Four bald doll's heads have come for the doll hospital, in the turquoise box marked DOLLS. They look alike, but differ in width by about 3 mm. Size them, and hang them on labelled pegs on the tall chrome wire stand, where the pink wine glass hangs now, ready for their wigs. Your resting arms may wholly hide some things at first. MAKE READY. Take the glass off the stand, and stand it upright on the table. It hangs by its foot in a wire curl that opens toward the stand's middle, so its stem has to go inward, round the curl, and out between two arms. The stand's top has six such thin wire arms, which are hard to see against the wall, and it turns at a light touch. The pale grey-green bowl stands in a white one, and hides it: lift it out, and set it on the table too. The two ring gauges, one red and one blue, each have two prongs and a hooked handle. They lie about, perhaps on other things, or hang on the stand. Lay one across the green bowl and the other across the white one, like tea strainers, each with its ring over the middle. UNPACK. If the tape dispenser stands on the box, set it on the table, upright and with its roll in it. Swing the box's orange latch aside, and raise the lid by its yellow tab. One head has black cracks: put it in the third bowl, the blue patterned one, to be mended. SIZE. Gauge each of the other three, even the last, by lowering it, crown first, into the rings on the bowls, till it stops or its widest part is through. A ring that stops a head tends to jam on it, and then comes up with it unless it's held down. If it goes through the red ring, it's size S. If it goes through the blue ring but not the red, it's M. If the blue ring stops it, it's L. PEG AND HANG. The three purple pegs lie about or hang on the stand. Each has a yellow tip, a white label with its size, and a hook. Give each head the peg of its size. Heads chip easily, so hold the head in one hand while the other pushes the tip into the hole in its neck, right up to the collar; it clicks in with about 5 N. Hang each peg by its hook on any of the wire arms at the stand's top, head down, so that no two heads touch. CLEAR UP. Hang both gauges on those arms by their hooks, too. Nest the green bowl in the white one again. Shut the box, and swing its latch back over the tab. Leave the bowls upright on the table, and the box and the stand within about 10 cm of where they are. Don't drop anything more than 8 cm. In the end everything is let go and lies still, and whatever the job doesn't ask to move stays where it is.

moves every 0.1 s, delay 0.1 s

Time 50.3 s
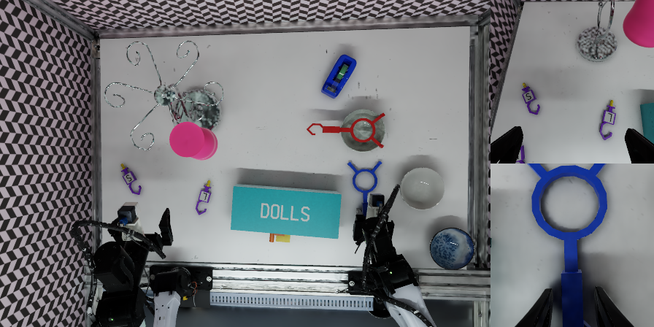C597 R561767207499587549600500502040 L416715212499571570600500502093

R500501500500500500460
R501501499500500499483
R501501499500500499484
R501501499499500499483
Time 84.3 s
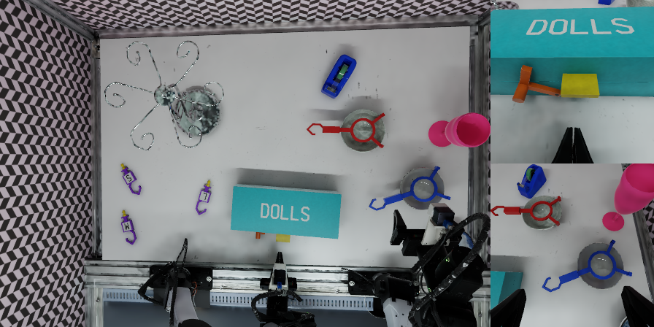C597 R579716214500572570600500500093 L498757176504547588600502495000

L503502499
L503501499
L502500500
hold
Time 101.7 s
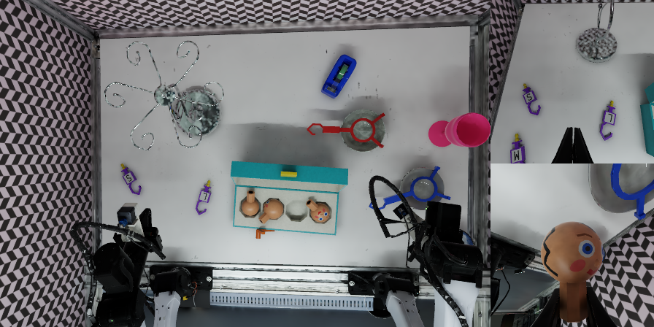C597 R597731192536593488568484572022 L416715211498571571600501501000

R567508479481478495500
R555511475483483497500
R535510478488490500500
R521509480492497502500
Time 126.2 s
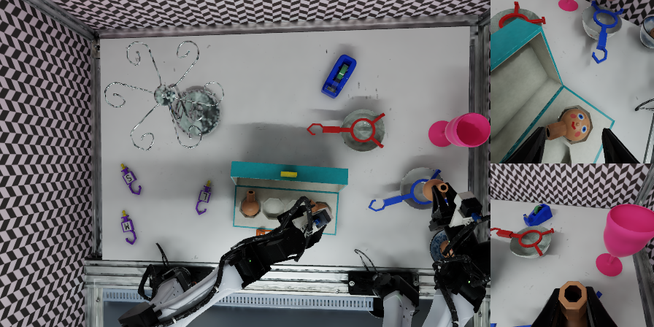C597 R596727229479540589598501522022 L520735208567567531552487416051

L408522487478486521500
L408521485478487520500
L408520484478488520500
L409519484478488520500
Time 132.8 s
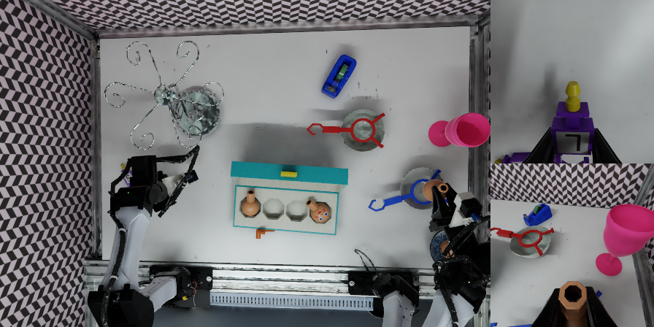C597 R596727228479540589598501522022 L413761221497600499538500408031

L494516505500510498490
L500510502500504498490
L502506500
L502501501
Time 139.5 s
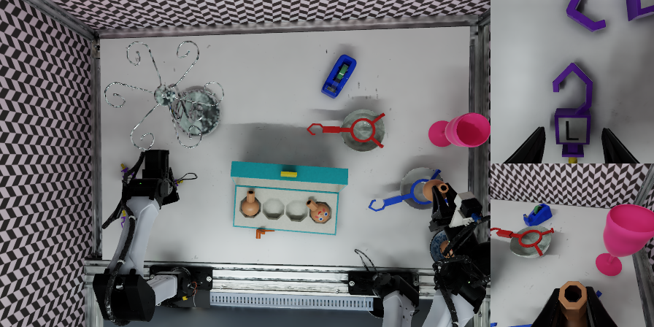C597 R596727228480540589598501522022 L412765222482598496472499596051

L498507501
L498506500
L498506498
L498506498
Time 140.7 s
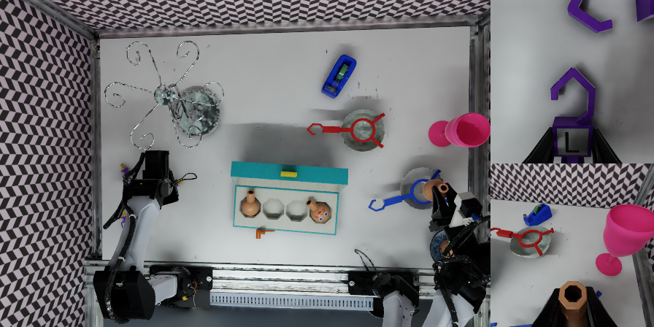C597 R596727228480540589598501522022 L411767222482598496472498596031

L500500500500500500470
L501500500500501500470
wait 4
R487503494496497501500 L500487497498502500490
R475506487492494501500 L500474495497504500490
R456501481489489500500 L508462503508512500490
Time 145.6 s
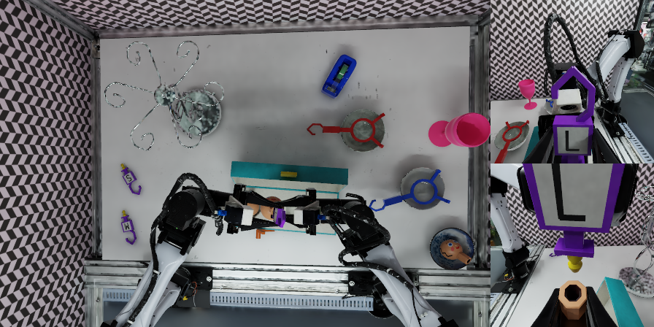C597 R493705214400501500500501600022 L498684215599500484484496401031

L499498499
L499498499
hold
hold
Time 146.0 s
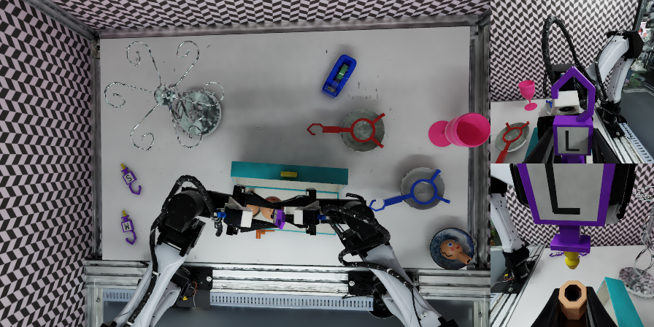C597 R493705214400501500500501600022 L498683215599500484484497401031

hold
L500502501
L500502501
hold
hold
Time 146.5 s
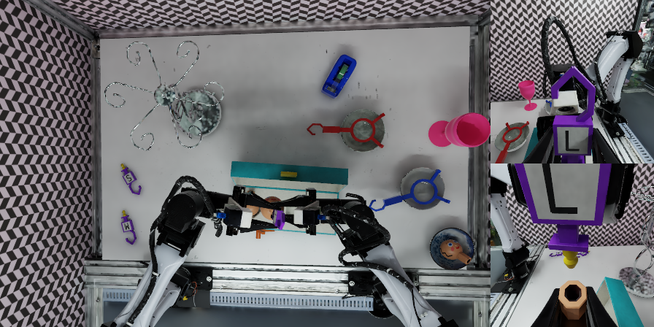C597 R493705214400501500500501600022 L498683215599500484484497401031

hold
L501500500501500497490
L501499500502500493490
L502508501501500494490
L504514503500500495490
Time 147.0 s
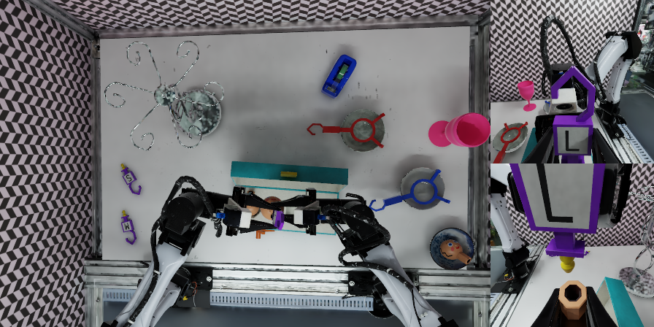C597 R493705214400501500500501600022 L498684214599498484484497401031

L505512505
L504508505
L503502505
L502501505
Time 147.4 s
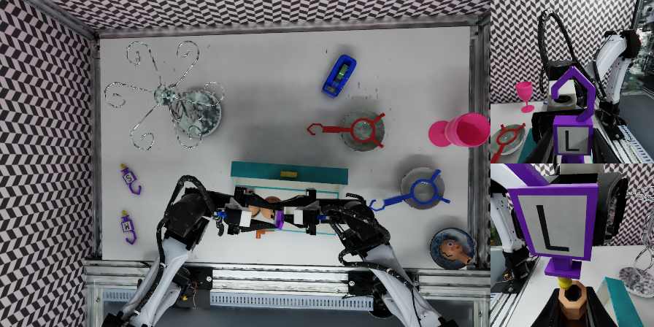C597 R493705214400501500500501600022 L498687213598495484483497401031

L503503505
L503504505
L502504505
L502503504
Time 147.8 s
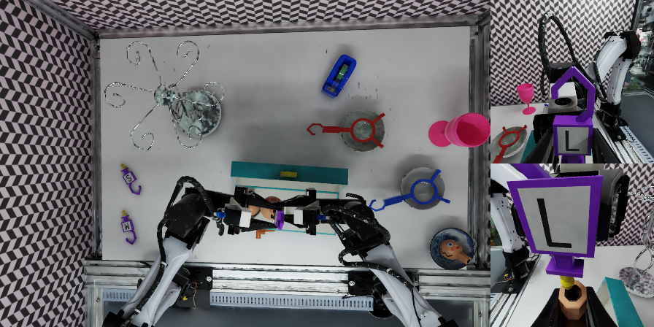C597 R493705214400501500500501600022 L499687214599494484484498401031

L501501502
hold
hold
hold
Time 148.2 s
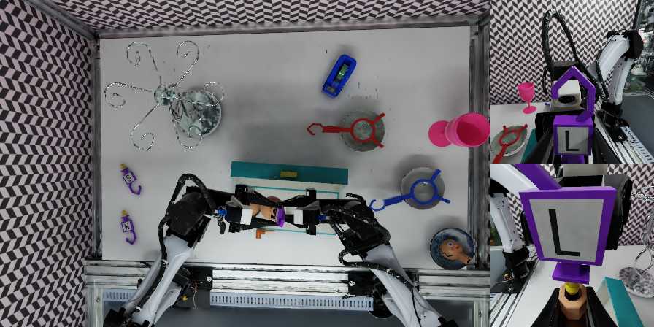C597 R493705214400501500500501600022 L499688215599494484484497401031

L499501499
L498502499501501500490
L498505499
L497507499501501500490
L497513499
L497516498499502501490
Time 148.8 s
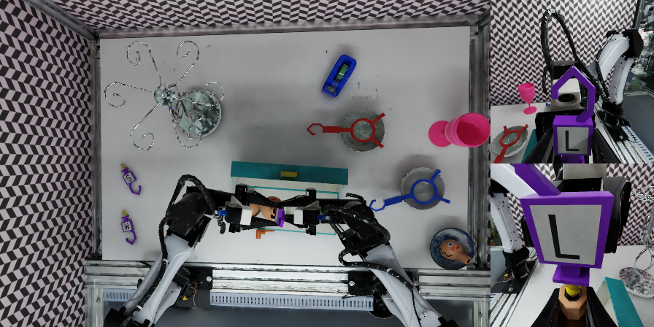C597 R493705214400501500500501600022 L499689215599494484484498401031

R500499500 L497518496495503503490
R500496499 L498521495490505506490
R500494499 L498521496489504506490
R501493499 L499520497489504506490
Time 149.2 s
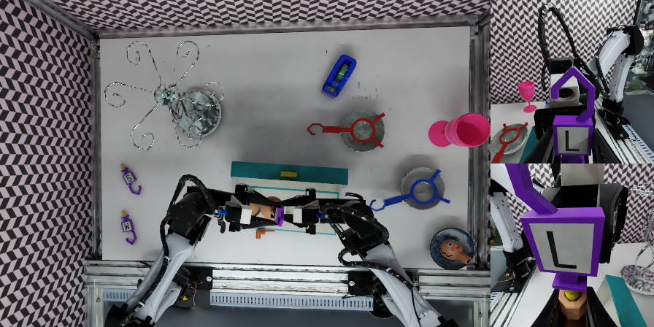C597 R493706214400502499500504600022 L498691215599494485485498401031

R501492500503500502500 L498518497491504505490
R500492500503500502500 L499516497492504505490
R500491500503500502500 L499514496493503504490
R500491500503500502500 L499513497494503504490
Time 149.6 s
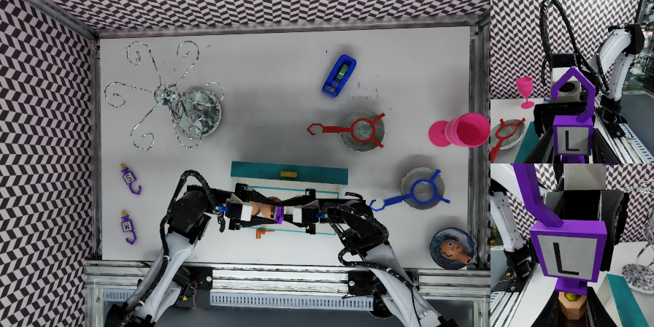C597 R493706214400502499499504600022 L498693215599495484484494401031

R500491500503500502500 L499513496494503504490
R500491500503500502500 L499513496494503504490
R500492500503500502500 L499511496495503503490
R500492500503500502500 L499509496496503502490
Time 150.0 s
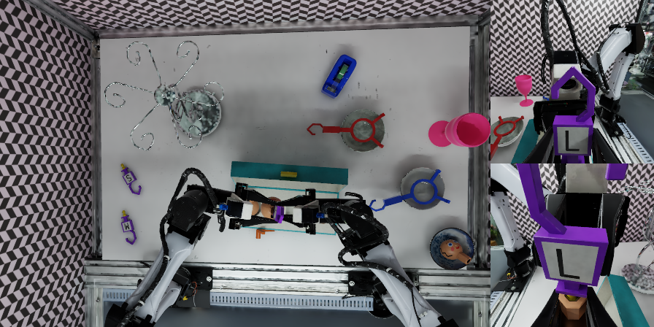C597 R493706214400502499499504600022 L498694215599496484484492402031

R500492500503500502500 L499508496497503502490
R501493501503501501500 L500504497498502501490
R501493502503501501500 L500504497
R501494502503501501500 L500504498
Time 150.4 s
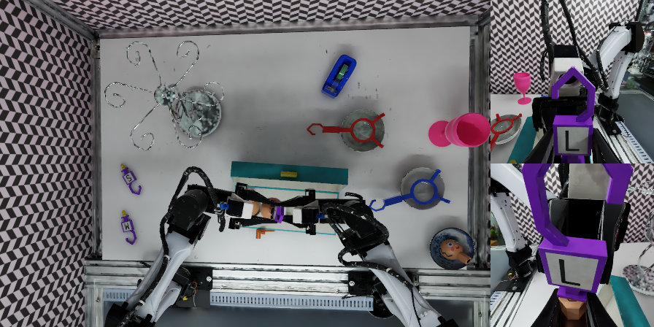C597 R493706214400502498498504600022 L498695215599497484483490402031

R501494502503501501500 L500504498
R500494501503501501500 L500504498
R500494501503501501500 L500503498
R500494501503501501500 L500503498
R501494502503501501500 L500503498
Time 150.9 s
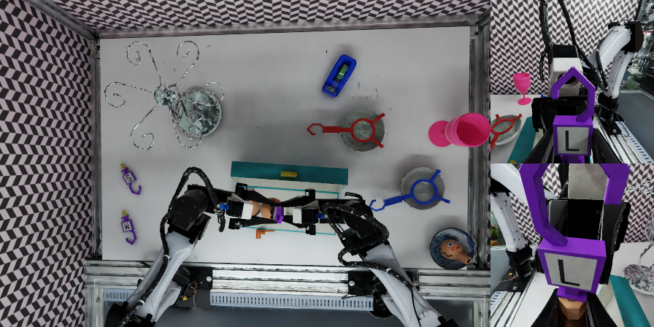C597 R493706214400502498498505600022 L498695215599496483483491402031

R500494502503501501500 L500503498
R500494501503501502500 L500503499
R500494501503501502500 L500503498
R501494501502501502500 L501503498
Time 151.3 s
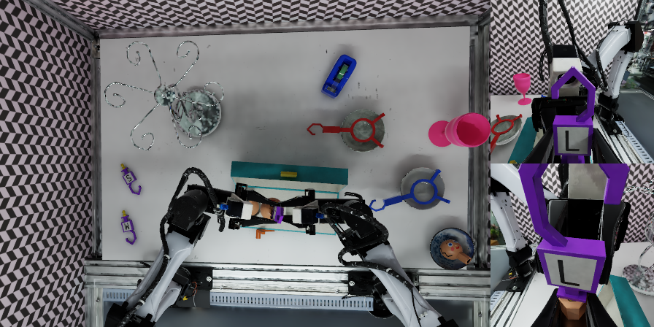C597 R493706214400502498498504600022 L498695215599496483483491402031

R501495501 L501503499
R500495500 L501503499
R500495500 L501503499497501501490
R500496501 L501504499497501501490
R501496501 L501504499497501502490
R501497501 L501505499496501502490
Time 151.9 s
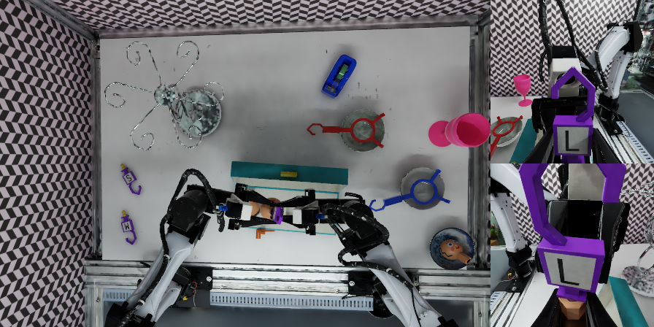C597 R493705214400502498498503600022 L498694214598496483483493402031

R500498501 L501506499496501502490
L501506499496501502490
R500499500 L501501499498501501490
R501500500500500500500 L501496500500500500490
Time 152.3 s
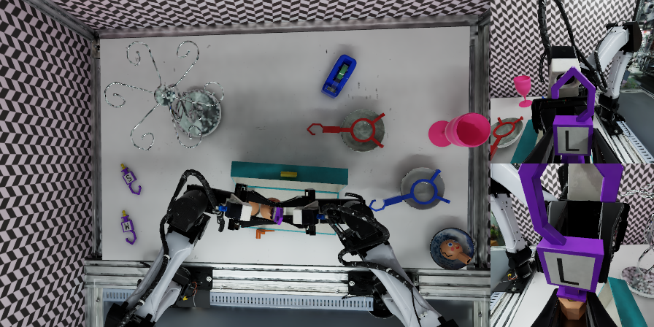C597 R493705214400501498498503600022 L498694214598496483483494402031

L501496500
L501497500
R500503499 L501498499
R500503499
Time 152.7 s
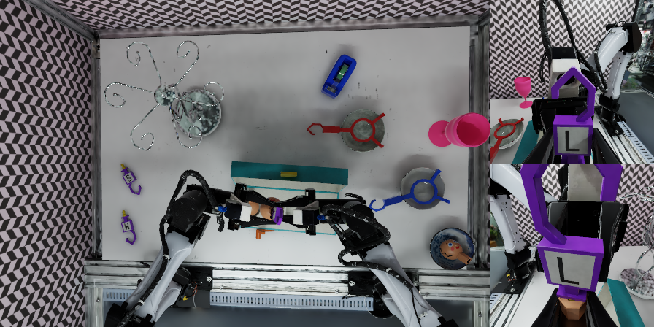C597 R493704214400500498498502600022 L498693214598495483483495402031

R500503499
R500503499
R500503499
R500503499
R500503499
R500503499
R500503499
R500503499
R500503499
R500503497499498499524
R500503495499497499524
R510504492498495499515 L501498501
R519504488497493498500 L500497506500496500490
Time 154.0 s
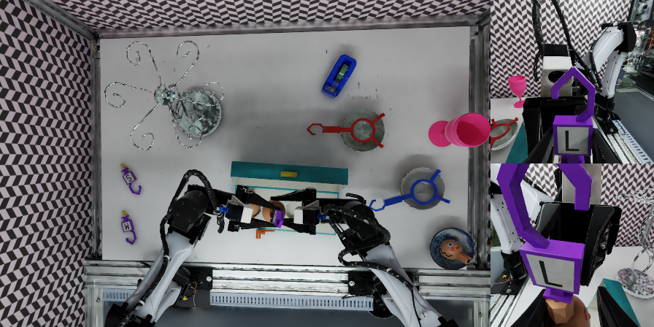C597 R493704215400500500500501600045 L498693213598496479479493402031

R530504488497493498500 L500497506500496500490
R538505489496494498500 L499497507500496499490
R533515495493497497500 L499493507504496498490
R522537500484498493500 L499485508508495496490
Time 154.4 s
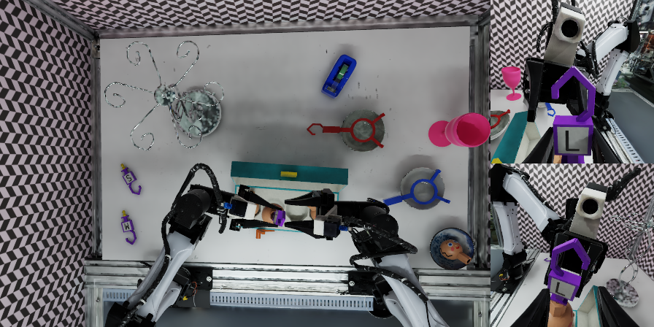C597 R503693214400494501502485599045 L498698212598498478478484404031

R509551500477496491500 L500480507510495495490
R504554499474495491500 L500480506510496495490
R500551497475495491500 L499481505509496495490
R499551497475495491500 L499484503508497496490
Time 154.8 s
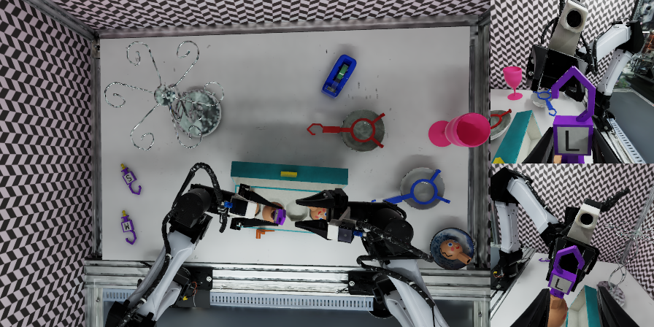C597 R507691215400493502503480598045 L498697213598498479479486403031

R499551498474495491500 L499489501505498497490
R499551498474495491500 L499493500503499499490
R499547499475496492500 L499496499
R499537501479497493500
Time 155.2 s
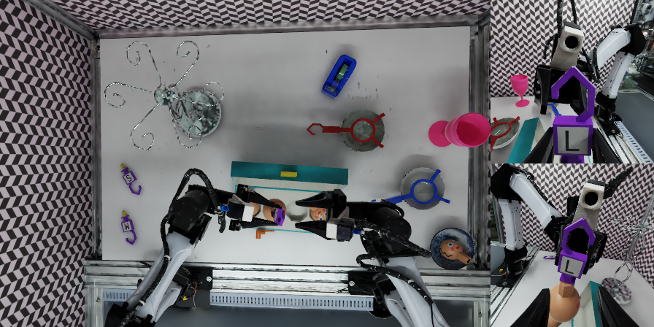C597 R507696214400495500500486599045 L498693214598496481481493402031

R499524501484499495500
R499514500489499496500 L500504501497500501490
R500510500492500497500 L500504501
R500507500494500498500 L500503501
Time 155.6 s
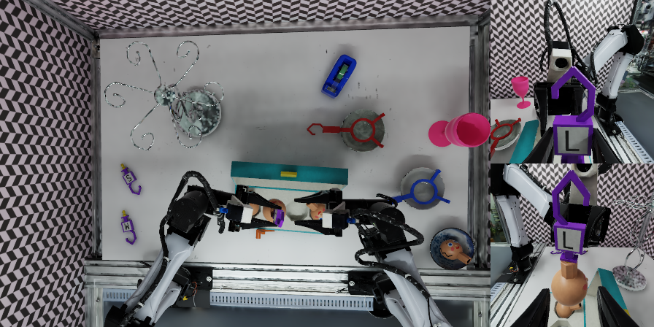C597 R507703214400499499499498600045 L498693213598496482481494402031

R500504500497500499500 L501503500
L501503500
L501503500
L501503500
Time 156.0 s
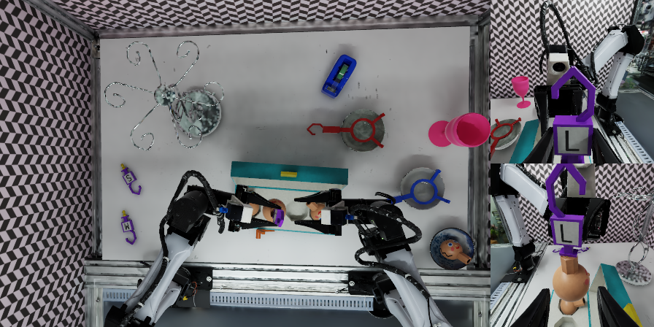C597 R507704214400501499499503600045 L498693213598496482481493402031

L501503500
L501503500
L492503512500489500490
L484503524501477499490
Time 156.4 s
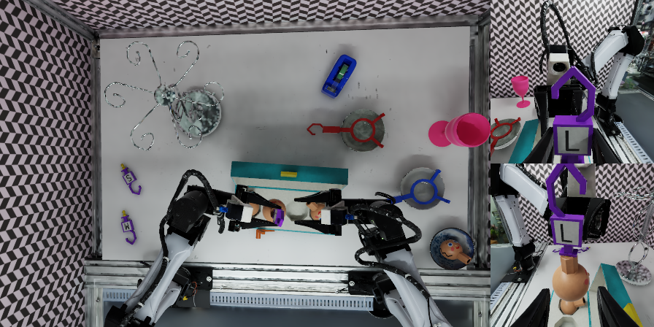C597 R507704214400501499499503600045 L498693214598496482482492402031

L465500534502462498490
L451494538505452498490
L440488539508446497490
L435487541509444497490
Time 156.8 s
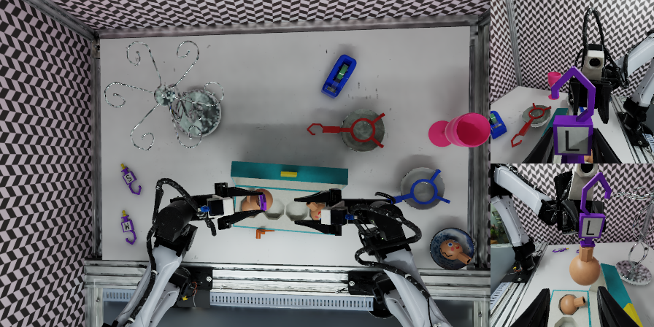C597 R507704214400501499499503600045 L487693222598495518518492402031

L432486540510444496490
L430485538512443495490
L435493532512448495490
L440501527512453495490
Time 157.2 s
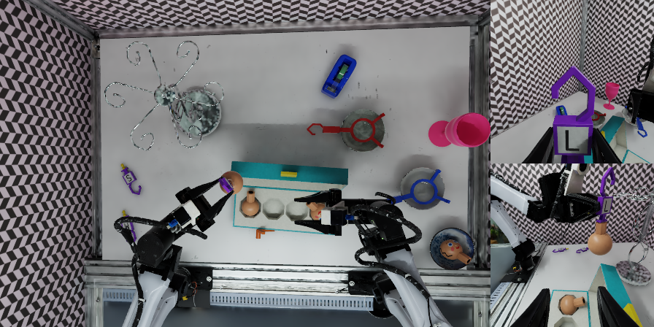C597 R507704214400500499499502600045 L468690232574488566566498425031

L459507528509465496490
L476505529508475497490
L498498531506487499490
L512493529505495500490
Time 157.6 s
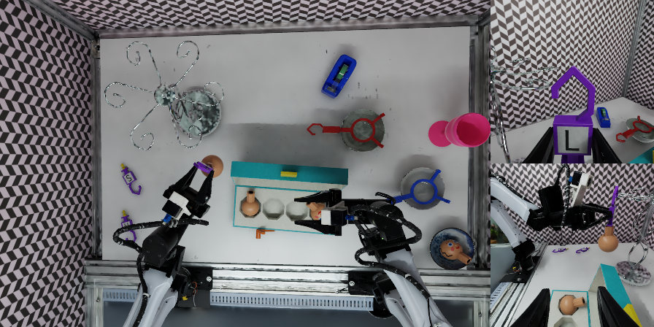C597 R507704214400500499499502600045 L456697241547487587588497452031

L517482524506500500490
L517473521509502499490
L511474511509502499490
L507480504508501500490
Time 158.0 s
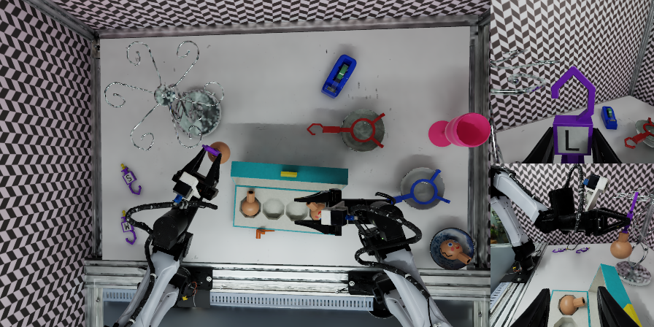C597 R507704214400500499499502600045 L460699250546489588589497454031

L504483499507501500490
L504483498507501500490
L504483499507501500490
L504483499507501500490
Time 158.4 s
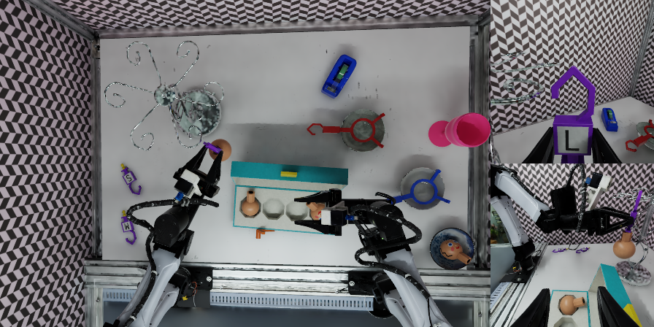C597 R507704214400500499499502600045 L461698251546489588589497454031

L503484499507501500490
L502488499505501499490
L501495499
hold
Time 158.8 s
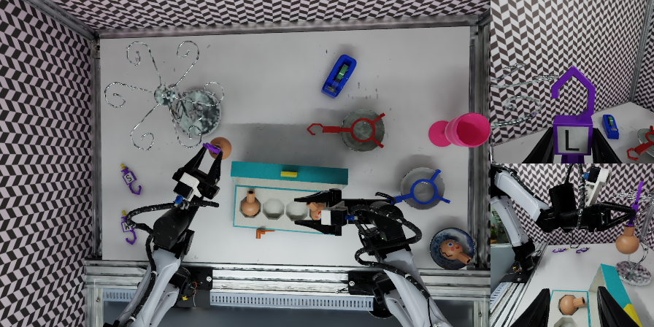C597 R507704214400500499499502600045 L461694251546483587589500454031

L501502500
L501502501
L500502500
hold
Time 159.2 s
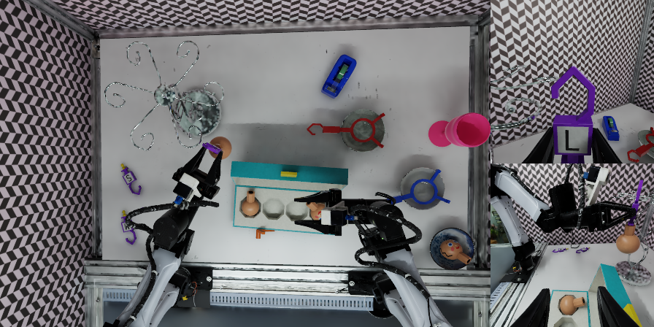C597 R507704214400500499499502600045 L461694251546483587589500454031

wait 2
L497502503
L494503507
L495503506
L496501504
L497498501
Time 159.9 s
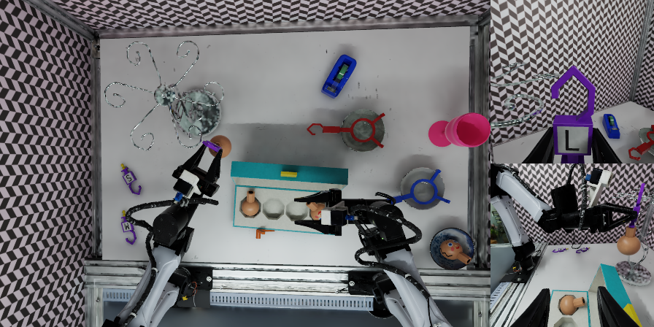C597 R507704214400500499499502600045 L461695252546484587588500453031

L498497500
L497497501
L497497501
L498497501
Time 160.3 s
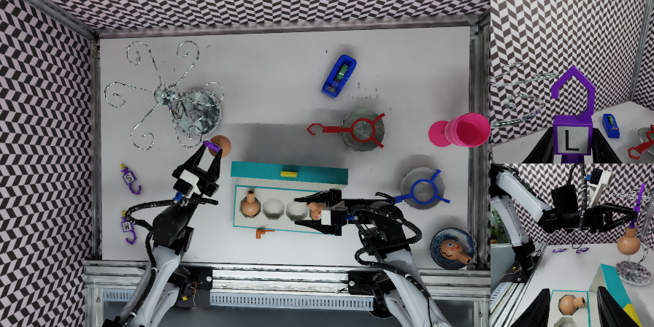C597 R507704214400500499499502600045 L461695252547484587588500453031

L499498500
hold
hold
hold
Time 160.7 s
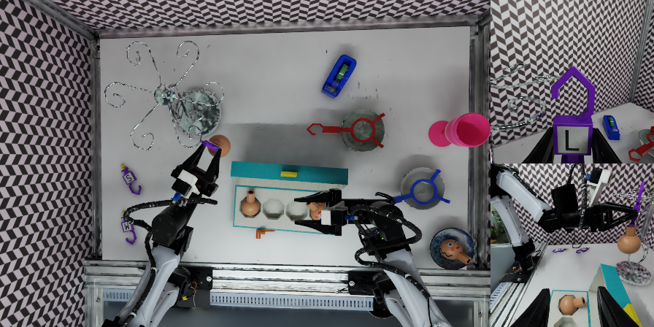C597 R507704214400500499499502600045 L460695252547483587588500453031

hold
L498500501500501501490
L496500502500502501490
L493500503
L493500504
L493501504501501500490
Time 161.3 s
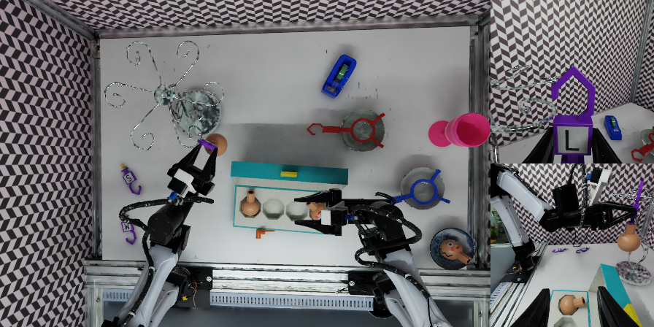C597 R507704214400500499499502600045 L458694253547483587588500452031

L493501505
L494508505500500500490
L495513504499499500490
L498511502
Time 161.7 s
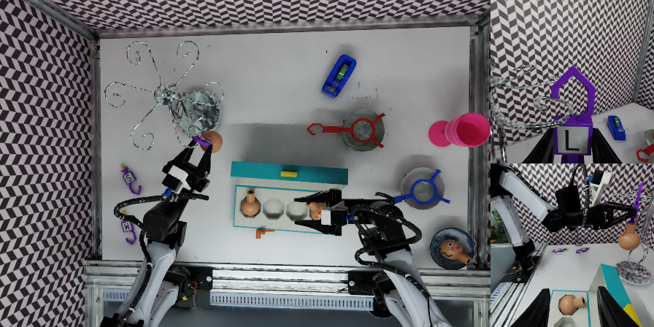C597 R507704214400500499499502600045 L455695255546482587588500453031

L499509500
L499508498
L499509498
L500510499
